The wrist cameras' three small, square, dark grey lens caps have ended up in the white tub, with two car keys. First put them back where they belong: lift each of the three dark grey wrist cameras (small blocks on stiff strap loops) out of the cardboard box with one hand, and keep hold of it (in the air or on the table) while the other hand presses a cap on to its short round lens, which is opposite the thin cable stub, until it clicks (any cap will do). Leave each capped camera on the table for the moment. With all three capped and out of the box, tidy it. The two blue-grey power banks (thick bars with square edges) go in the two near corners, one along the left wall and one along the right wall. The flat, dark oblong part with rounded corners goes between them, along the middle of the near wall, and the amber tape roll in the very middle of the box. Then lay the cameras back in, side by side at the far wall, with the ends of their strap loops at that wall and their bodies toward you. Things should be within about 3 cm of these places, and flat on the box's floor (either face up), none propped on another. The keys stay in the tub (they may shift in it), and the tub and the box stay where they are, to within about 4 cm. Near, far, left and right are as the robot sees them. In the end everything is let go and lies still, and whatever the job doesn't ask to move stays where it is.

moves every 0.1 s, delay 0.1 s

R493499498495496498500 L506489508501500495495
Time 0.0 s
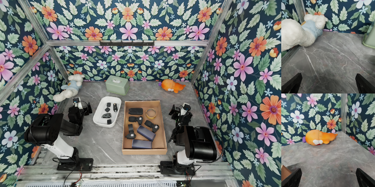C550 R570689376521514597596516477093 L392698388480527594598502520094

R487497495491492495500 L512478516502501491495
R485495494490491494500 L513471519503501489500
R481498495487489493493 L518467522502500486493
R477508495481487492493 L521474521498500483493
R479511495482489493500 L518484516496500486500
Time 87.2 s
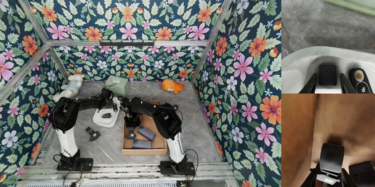C550 R484712345484596478594521525042 L436718400499585552600500502042

R501513497 L500503502
R501511497 L500502502
R501510497 L499501502
R502510496 L499501501
R502509496
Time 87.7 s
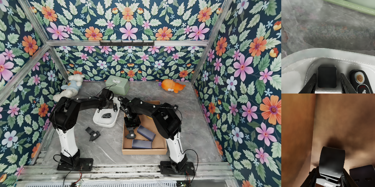C550 R484713345484596479594521525042 L436719400499585553600500502042

R502508496
R501505498
R500502500
hold
hold
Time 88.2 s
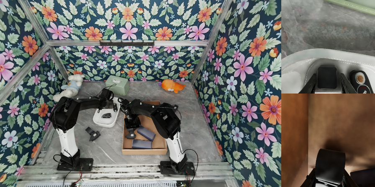C550 R484716344485596478595521524042 L436719400499585553600500502042

hold
hold
hold
R500499500500499500460 L501500500499501500460
R500499500500499500460 L501500500499500500460
R501499500500499500466 L501500500500500500472
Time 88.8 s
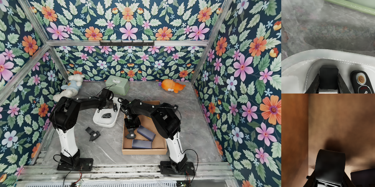C550 R484716344485596478595521524036 L435719400499585553600500502029

R501499500500500500466 L501500500500500499472
R501499500500500500466 L501500500500500499472
R501492501 L501492498
R502484502 L501485496
R503467503 L501467491
R503451506 L501450486
R503457507 L502452490
R505468503 L504462497503500499490
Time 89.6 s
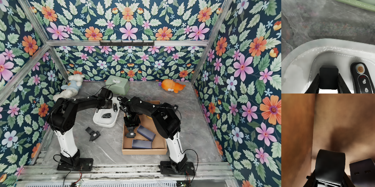C550 R483710345486596477595520524036 L434714397498586550600501502029

R506480500 L503480498
R505485501 L503491496
R503486504503500502490 L503491498
R502486505503500503490 L504490500
R501487505503500503490 L504489502
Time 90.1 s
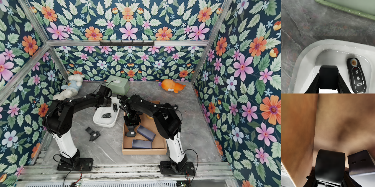C550 R484706344487596475595519524036 L434709396498586550600501502029

R500490504503500502490 L503489503503500499490
R499495502 L501490503503499499490
L500492502
L500496502
hold
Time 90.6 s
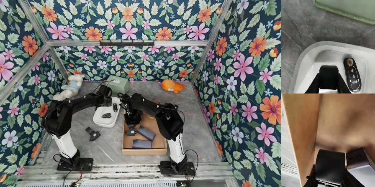C550 R485703345485596478595520524036 L435706397499585552600500502030

hold
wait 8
R505494499503493499490
R510487497506486497490
R512483496509479495490
R512481495510475493490
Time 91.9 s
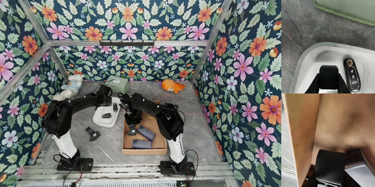C550 R486702346488597480594518530035 L435706397499585553600500502030

R511483494510473492490 L506495494505507499490
R511486493509473490490 L513489489510513498490
R513488494508473489490 L518483484514518497490
R513487495509473489490 L523475485517521495490
R513486496509473489490 L525471489520523494490
